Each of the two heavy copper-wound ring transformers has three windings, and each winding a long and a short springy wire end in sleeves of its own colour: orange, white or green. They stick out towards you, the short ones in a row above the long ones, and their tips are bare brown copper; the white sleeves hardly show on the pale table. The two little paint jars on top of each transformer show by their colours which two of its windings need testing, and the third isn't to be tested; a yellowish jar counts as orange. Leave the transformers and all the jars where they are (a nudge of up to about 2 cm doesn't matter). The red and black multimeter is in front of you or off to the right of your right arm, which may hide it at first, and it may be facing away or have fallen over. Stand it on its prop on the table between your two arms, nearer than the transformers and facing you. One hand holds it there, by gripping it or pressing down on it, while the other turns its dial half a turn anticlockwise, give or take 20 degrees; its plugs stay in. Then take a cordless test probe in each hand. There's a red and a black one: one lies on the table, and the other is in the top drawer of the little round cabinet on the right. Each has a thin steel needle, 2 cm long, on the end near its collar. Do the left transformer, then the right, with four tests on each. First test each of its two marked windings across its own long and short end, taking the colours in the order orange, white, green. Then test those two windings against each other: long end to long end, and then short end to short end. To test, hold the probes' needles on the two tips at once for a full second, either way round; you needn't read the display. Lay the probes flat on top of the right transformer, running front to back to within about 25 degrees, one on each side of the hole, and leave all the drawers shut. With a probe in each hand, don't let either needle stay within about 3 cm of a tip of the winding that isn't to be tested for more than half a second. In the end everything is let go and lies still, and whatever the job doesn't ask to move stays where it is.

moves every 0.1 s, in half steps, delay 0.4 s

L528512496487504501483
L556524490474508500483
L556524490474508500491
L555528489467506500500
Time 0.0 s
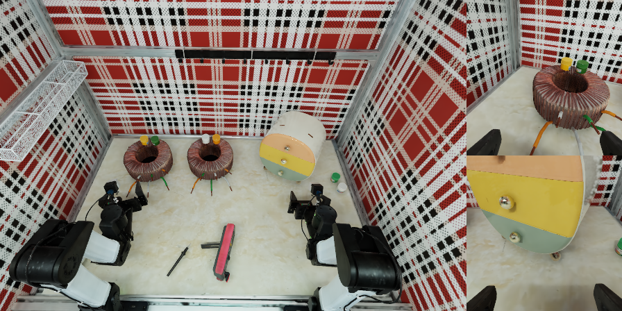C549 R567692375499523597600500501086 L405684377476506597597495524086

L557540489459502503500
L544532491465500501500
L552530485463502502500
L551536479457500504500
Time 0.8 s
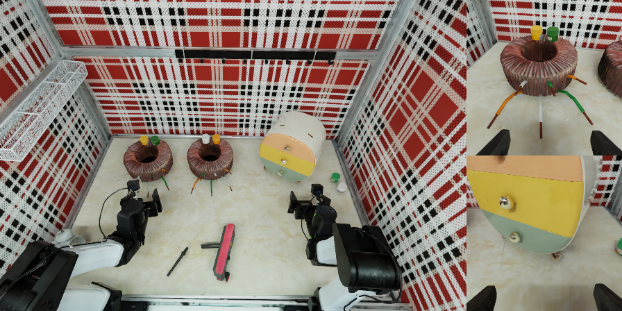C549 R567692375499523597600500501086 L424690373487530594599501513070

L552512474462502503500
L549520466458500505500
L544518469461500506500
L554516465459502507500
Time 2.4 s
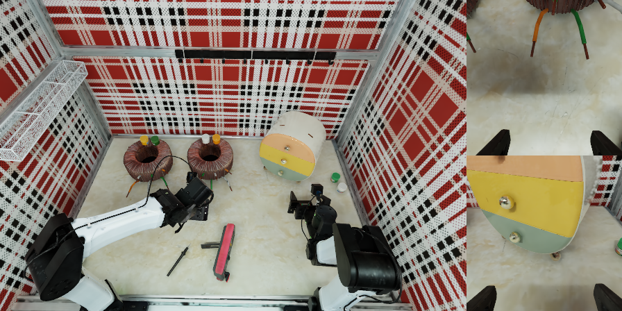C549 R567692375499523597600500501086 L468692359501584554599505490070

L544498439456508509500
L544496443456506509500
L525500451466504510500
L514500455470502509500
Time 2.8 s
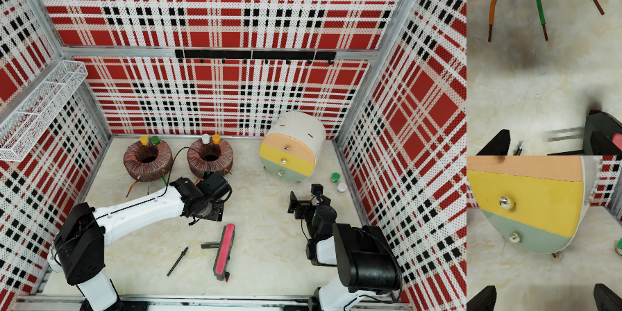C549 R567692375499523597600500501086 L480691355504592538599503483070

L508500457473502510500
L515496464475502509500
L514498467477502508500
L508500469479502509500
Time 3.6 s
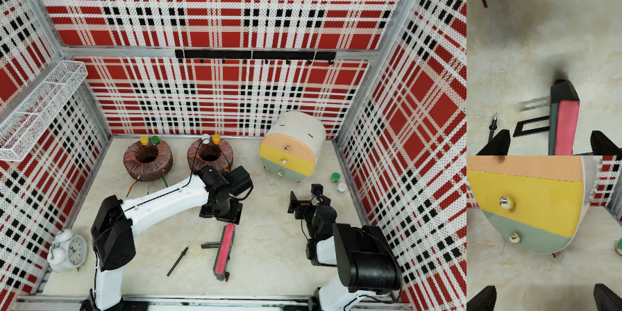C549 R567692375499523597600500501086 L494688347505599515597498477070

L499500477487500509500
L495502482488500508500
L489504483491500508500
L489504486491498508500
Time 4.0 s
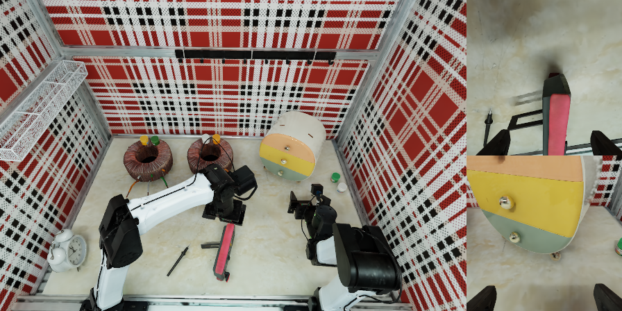C549 R567692375499523597600500501086 L496688345505599510597498475070

L490504488493498507500
L490504488493498507500
L491504489494498506500
L495502492
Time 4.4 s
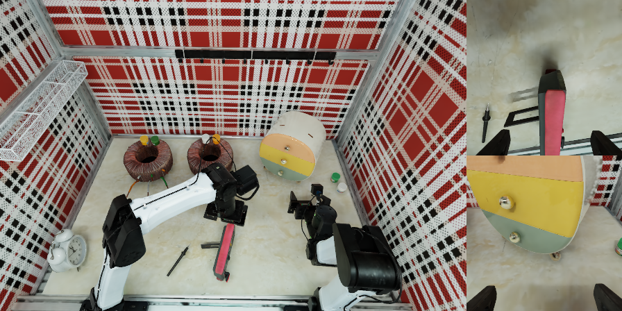C549 R567692375499523597600500501086 L497688344505600508597497475070

L497500495
hold
hold
hold
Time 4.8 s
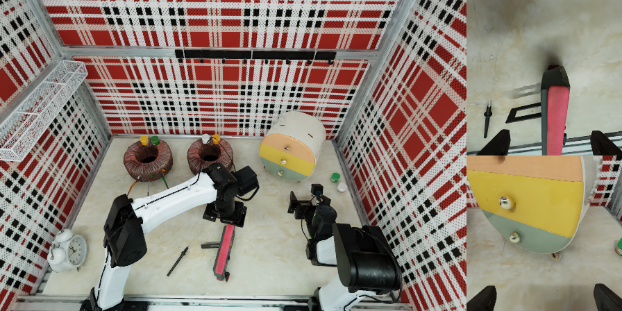C549 R567692375499523597600500501086 L496688343502600505597499475070

hold
L508520502492502503500
L513542501484504505500
L513558499481504507500
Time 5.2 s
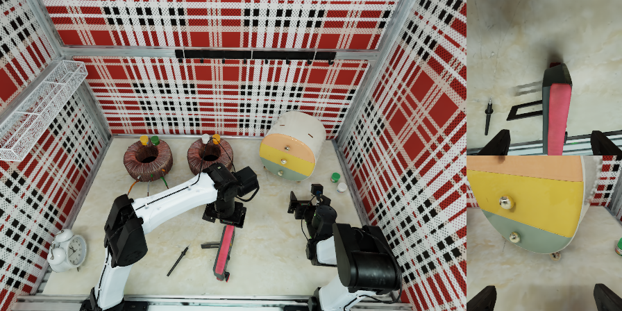C549 R567692375499523597600500501086 L495688342501600504597500476070

L506560494479504509500
L500538493484504505500
L500524496487504501500
L496520498488504500500
L494522499488504500500
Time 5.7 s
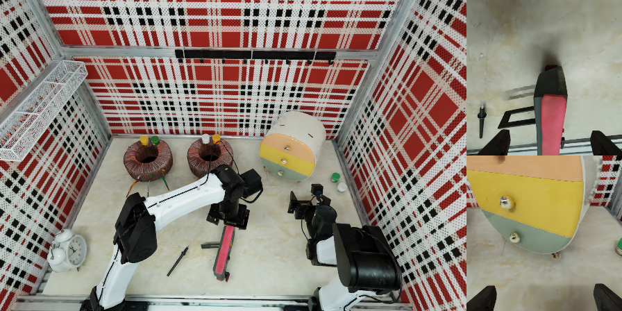C549 R567692375499523597600500501086 L498695342498600498597501475070

L493518500491502501500
L493518500492502503500
L493518500494502502500
L491522501492502503500
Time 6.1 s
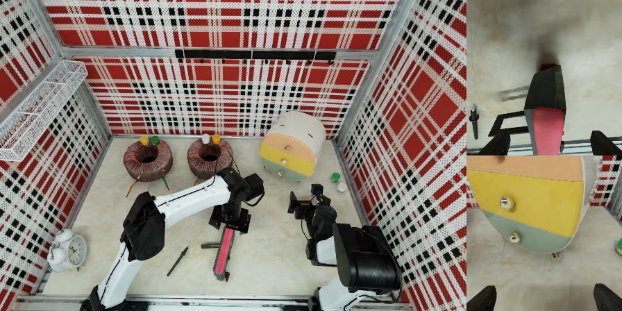C549 R567692375499523597600500501086 L499699340497600491597501474070

L491522501491502501500
L491524501491502501500
L491518501494502502500
L491514501
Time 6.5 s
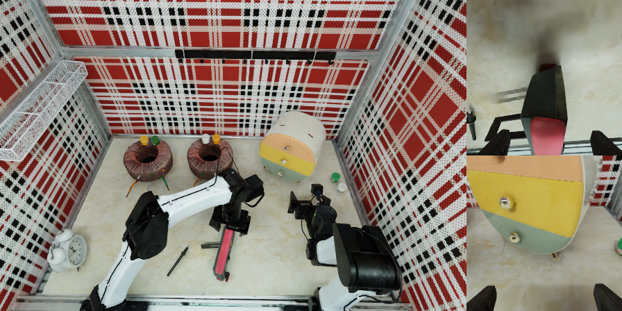C549 R567692375499523597600500501086 L499702340496599488597501474070

L491512501
L491510501
L491512501
L491512501
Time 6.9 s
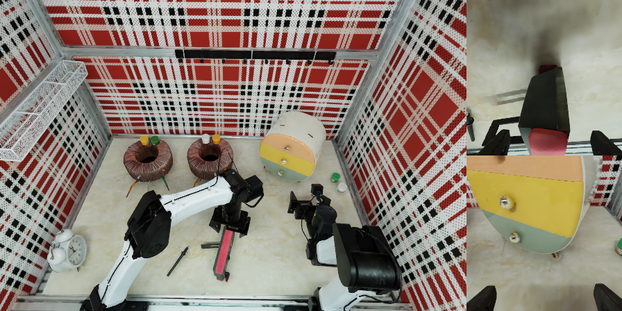C549 R567692375499523597600500501086 L499703340496599486597501474070

L492510503
L495508503
L498504501
hold
hold
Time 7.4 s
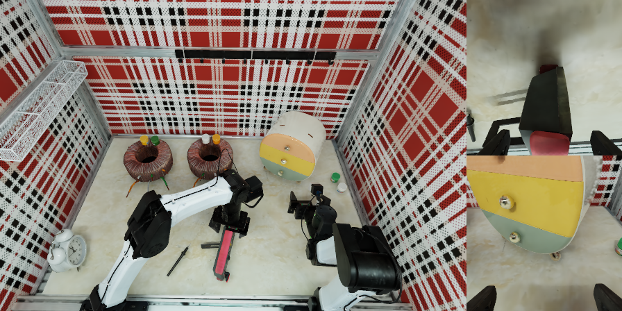C549 R567692375499523597600500501086 L498704339495599485596501473070

hold
hold
R500500500500500500460 L500500500500500500460
R500500500500500500460 L500500500500500500460
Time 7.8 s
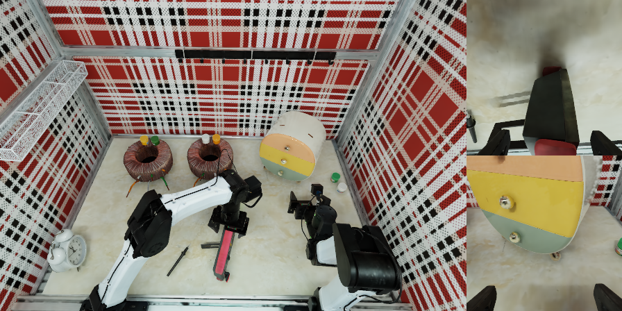C549 R567692375499523597600500501086 L497705340495599485596501473070

R500500500500500500463 L500500500500500500460
R500500500500500500483 L500500500500500500465
R500500500500500500491 L500500500500500500465
L500500500500500500465
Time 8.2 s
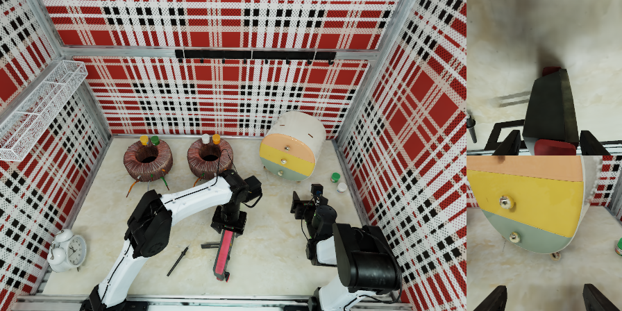C549 R567692375499523597600500501057 L497705340495599485596501473043

hold
hold
hold
hold
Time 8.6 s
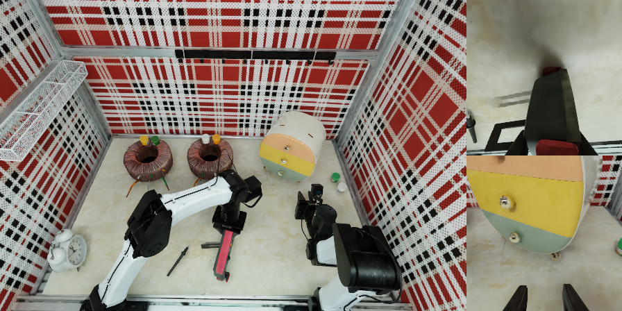C549 R567692375499523597600500501030 L497705340495599485596501473035

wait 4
R480500484494502506500 L500476500
R461500468489506512500 L500452500
R446498454483508518500 L500438500502496484490
R446502449480512520500 L497428499505494471490
R457518447472516520500 L493428497506492458490
R462532444468518521500 L500416504510490446490
R467538441467520519500 L516414514517492437490
R469534441467520519500 L524422515519494433490
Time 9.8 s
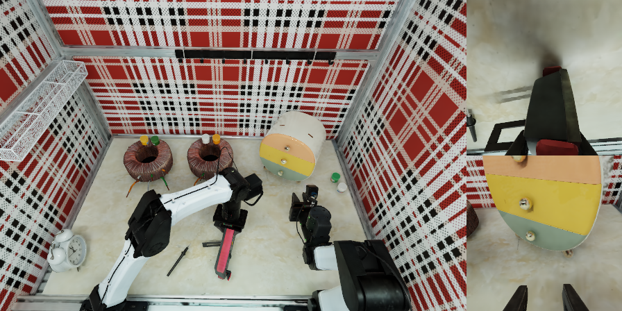C549 R559688371496524597600505503030 L498703340497599485596499474035

R469528441469520518500 L529434515519496433490
R469520444470522517500 L531438516520498430490
R467510445473522517500 L535436521521500429490
R468506447473522517500 L536432522525502427490
